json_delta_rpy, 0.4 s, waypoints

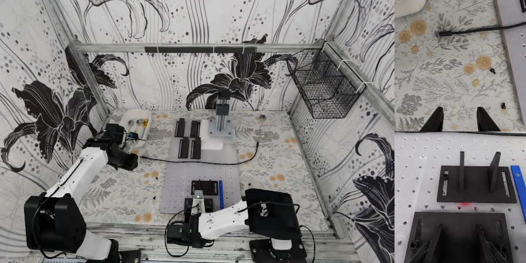R 163 -23 46, 76 -6 -64, -10 -100 -2, 52. L 334 249 146, 32 -12 -94, -38 -93 -1, 38. Camera -128 -11 869, 65 -3 -76, -7 -100 -2

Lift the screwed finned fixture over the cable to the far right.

{"right": {"position": {"x": 0.6, "y": 4.4, "z": 8.3}, "rotation": {"roll": 2.5, "pitch": -0.1, "yaw": -0.1}, "grip": 0.51}, "left": {"position": {"x": 0.1, "y": -0.1, "z": 0.1}}}
